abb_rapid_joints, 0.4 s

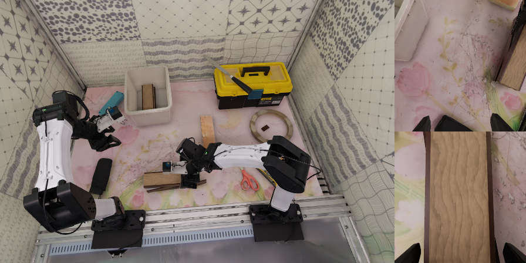R joints 62 100 59 -23 -14 -28, 150 61 64, -2 50 -87, 100 4 0, 84. L joints 16 76 78 -82 29 74, 247 295 241, 27 -45 -85, -87 -50 -1, 61. Camera -158 9 920, 52 -2 -85, -4 -100 0
T_ROB_R: MoveAbsJ [62.2,99.5,58.6,-22.5,-14.2,-28.0], vmax, fine, tool0;
T_ROB_R: g_MoveTo 84.3;
T_ROB_L: MoveAbsJ [16.3,76.2,78.1,-82.5,29.2,74.2], vmax, fine, tool0;
T_ROB_L: g_MoveTo 61.1;

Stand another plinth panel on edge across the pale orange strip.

T_ROB_R: g_MoveTo 25.0;
T_ROB_L: g_MoveTo 59.9;
